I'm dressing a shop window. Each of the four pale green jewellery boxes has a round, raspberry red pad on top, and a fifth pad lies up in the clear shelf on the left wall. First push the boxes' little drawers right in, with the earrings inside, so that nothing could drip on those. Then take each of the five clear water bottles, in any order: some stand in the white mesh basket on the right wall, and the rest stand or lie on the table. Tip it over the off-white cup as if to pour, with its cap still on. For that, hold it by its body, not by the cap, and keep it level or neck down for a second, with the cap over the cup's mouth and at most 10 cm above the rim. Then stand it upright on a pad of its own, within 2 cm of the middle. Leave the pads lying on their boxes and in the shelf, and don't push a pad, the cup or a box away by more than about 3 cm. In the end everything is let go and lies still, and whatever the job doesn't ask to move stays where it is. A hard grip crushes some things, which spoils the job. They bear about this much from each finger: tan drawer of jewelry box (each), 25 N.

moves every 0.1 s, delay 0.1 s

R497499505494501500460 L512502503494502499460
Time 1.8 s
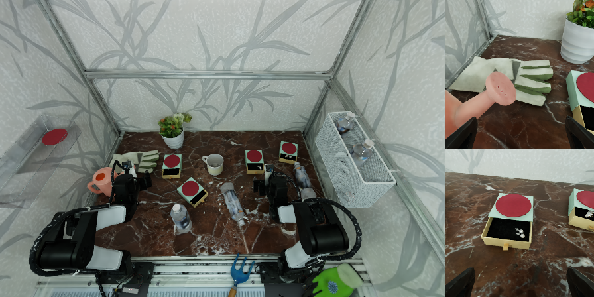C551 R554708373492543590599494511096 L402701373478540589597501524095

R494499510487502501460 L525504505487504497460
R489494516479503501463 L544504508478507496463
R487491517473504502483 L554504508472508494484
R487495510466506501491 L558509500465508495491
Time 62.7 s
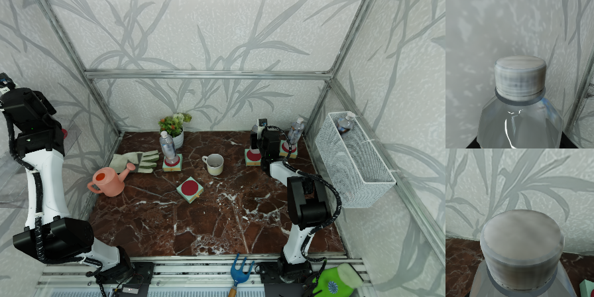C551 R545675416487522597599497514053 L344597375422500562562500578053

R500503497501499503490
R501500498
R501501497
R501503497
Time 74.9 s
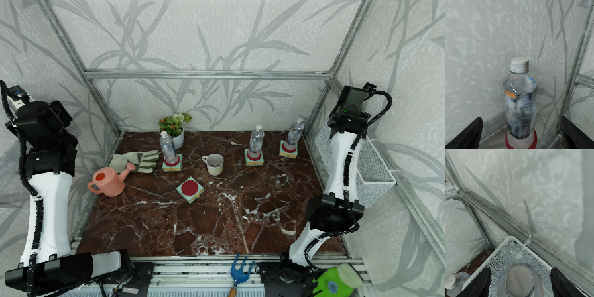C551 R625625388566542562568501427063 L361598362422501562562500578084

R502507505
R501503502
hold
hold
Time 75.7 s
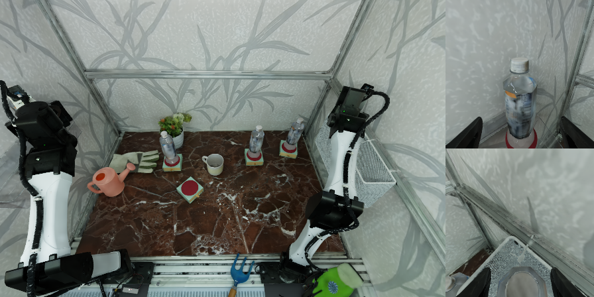C551 R626626390566543562568500427044 L361598362422501562562500578084

R500500499500500500460
R500500499500500500472
R500500499500500500472
R500500499500500500472
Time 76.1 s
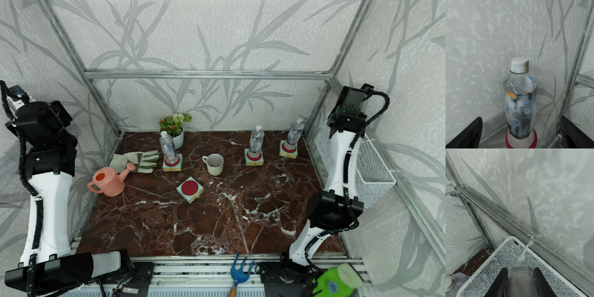C551 R626626390566543562568500427029 L361598362422501562562500578084

R498492496501500499490
R497484493502500498490
R493465485504500495490
R490446477507501492490
R482427467511501488490
R477418458514502485490
R468415453517501482490
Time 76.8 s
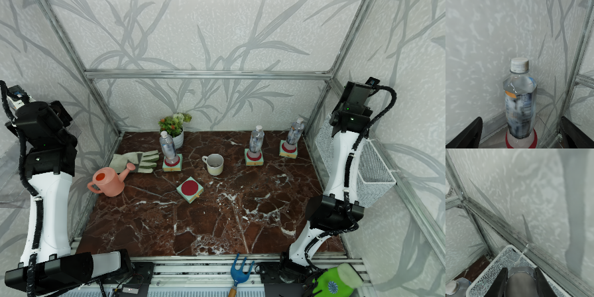C551 R623613384569533565569499427029 L361598362422501562562500578084

R464415454519501479490
R468424459518502481490
R473430467516503483490
R470442475512498488490
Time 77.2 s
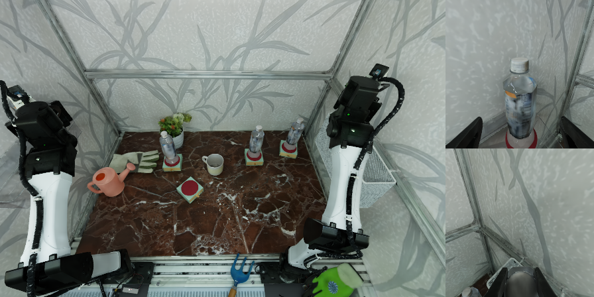C551 R612588372572507569570499428029 L361598362422501562562500578084

R463452479508492491490
R448465481505482495490
R437475481502474498490
R435507486496470500490
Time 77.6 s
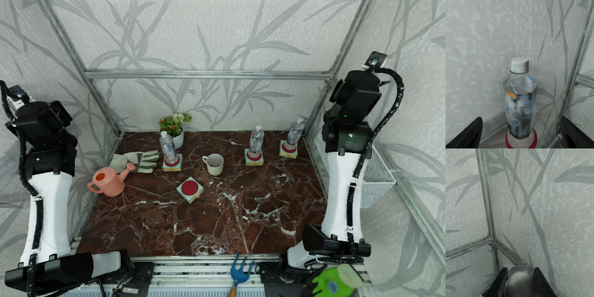C551 R598578369562498578578499438029 L361598362422501562562500578084

R438535494491469501490
R450566504485470501490
R458576512484470501490
R464577515486470501490
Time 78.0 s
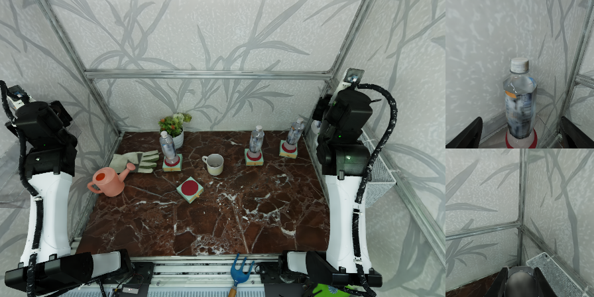C551 R583595367537511592593494464029 L361598362422501562562500578084

R466573512488470501490
R467567507492471501490
R466562504494471502490
R466561502495471502490
